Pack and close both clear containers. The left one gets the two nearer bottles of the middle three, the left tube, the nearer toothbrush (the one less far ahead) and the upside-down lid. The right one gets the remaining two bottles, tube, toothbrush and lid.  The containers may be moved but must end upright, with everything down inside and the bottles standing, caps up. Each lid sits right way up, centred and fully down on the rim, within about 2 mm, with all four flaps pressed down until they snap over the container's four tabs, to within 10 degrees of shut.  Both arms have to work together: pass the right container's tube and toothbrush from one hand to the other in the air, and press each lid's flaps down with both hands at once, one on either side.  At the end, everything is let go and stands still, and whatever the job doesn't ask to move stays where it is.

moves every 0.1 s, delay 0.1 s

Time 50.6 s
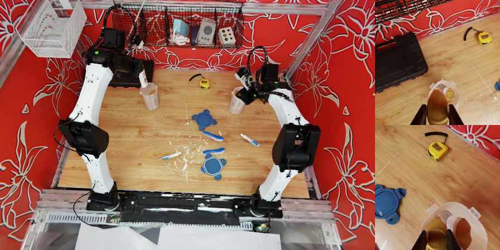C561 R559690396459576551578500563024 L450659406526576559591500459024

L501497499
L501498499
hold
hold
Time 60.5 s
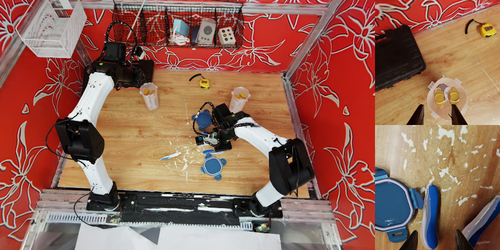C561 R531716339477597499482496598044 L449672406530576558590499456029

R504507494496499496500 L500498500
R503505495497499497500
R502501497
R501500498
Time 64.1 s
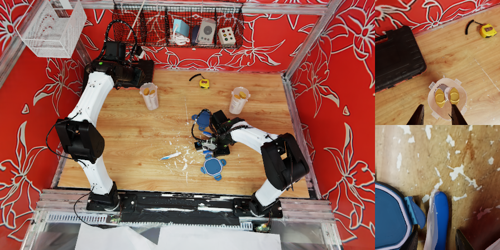C561 R531726337480598497484500599034 L448671406529576558590499456029

R500500499499500500476
R500500499499500500477
R500500500499500500477
hold
R500494501 L507502487503503504508
R500488501 L514504475506505507508
R500481501 L519505462508508510505
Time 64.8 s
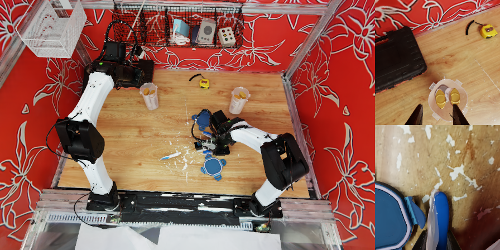C561 R531726337480598496484500599024 L449673405529576559589501455034

R499475501 L522495457513510512500
R499473501 L517485466516509511500
R497472502500506501490 L514485468517509512500
R495471503499511502490 L513490468517509513500
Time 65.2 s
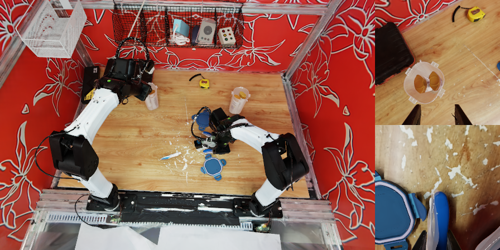C561 R531722337481598495485503599024 L457676392528574561583513446036

R494473504499513502490 L511496471514507512500
R491473504498515502490 L512496469514508513500
R488473504497516503490 L512494469515508513500
R487475504498514503490 L509495471513507512500
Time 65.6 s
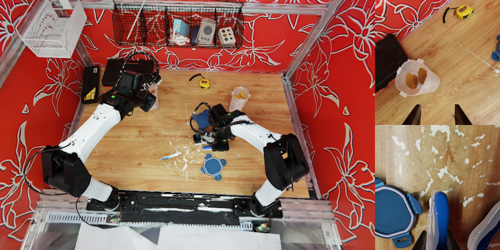C561 R530717339480598495497504600024 L462676381526570567575529440036

R486476504497515503490 L510494469513508512500
R485478504495517502490 L510494468514507513500
R485480504495515503490 L508497469512506512500
R485482504494516503490 L510498466512507512500
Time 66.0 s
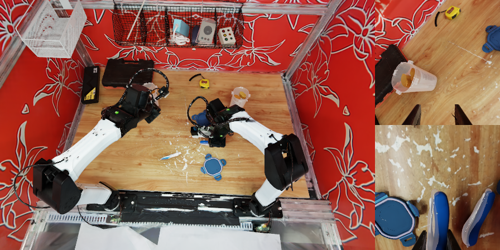C561 R526711342479598497511506599024 L468676370526565571564544437036

R486483502494516502490 L509497467512506513500
R486483502494515502490 L507498468511506512500
R485482503495516503490 L509498466511506513500
R486483503495517503490 L508499465512506513500
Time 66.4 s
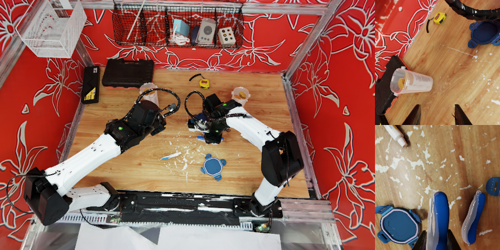C561 R522708344477597496526510596024 L474676359528560575551557435036

R487484503495516503490 L507500467511505513500
R486484503495516503490 L509501467511506514500
R486484503494517503490 L509500468512505514500
R488486502495515503490 L506502472510504513500
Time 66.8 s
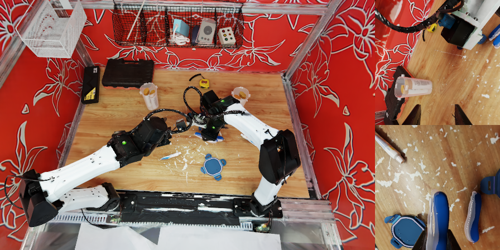C561 R519705346476597496540514590024 L481675347530555578536568437036

R487486503495517503490 L508503473511505514500
R487486503494518503490 L511504475512505516500
R488487503496515503490 L505506482510503514500
R487486504495516503490 L511509486511504515500
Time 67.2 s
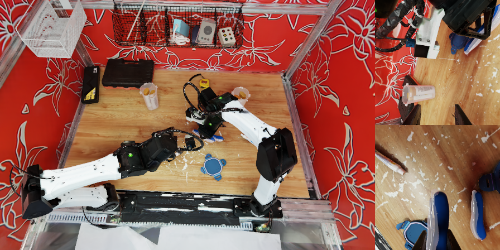C561 R517702347475597494554519582024 L489675336533551580521578441036

R485485505495518503490 L514510491513505516500
R482483508495521503490 L522511494515508518500
R480482508494522503490 L527512495516511519500
R480481507494523503490 L525510504517511518500
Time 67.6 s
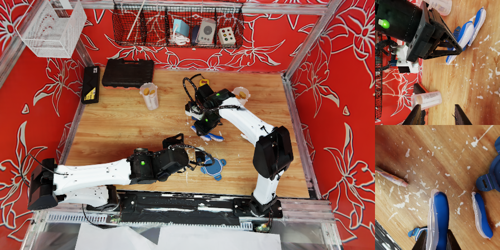C561 R513700349473596495567523570024 L497678332533547582503586449036

R479481508494523504490 L525508508517511518500
R479480508493524503490 L519506513517512517500
R478479509493524503490 L514505516517513517500
R484484506495517503490 L506502512513509512500
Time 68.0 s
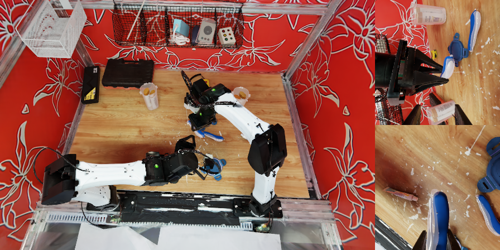C561 R507696353470595496581527552024 L506682333537540584481591464036

R486485504495515502490 L500500513508506507500
R488486503496513502490 L497500511505503503500
R485485506497512503490 L494503512502502501500
R487486505497511502490 L493505510
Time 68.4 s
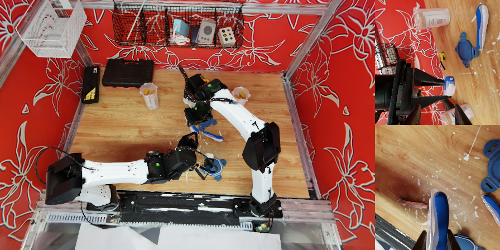C561 R503693355469595497587530538024 L507682337539535585473593474036

R491488503498508502490 L495506506
R492489502499506502490 L495506504
R493490501499505502490 L494507504
R491488503499505502490 L493508505
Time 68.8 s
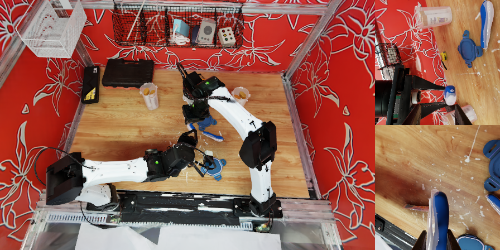C561 R501691357468595497590531530024 L507681340540535585473593475036

R489488504499505502490 L492509506
R491489503499505502490 L493508505
R494491501499503502490 L494508503
R496492499 L495508501
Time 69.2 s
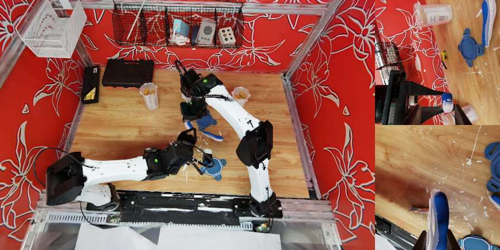C561 R498690358468595498591532525024 L506682341540535585473593475037

R497493500 L495508500
R497493500 L495508500
R496493501 L495506500
R496493501 L497502500
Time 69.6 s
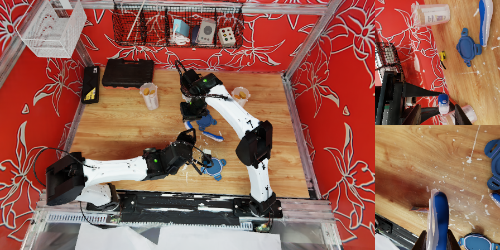C561 R498689358468595497592532524024 L505683341540536585472593474037

R497494501
R498497500
R499498500 L499498500
L499498500
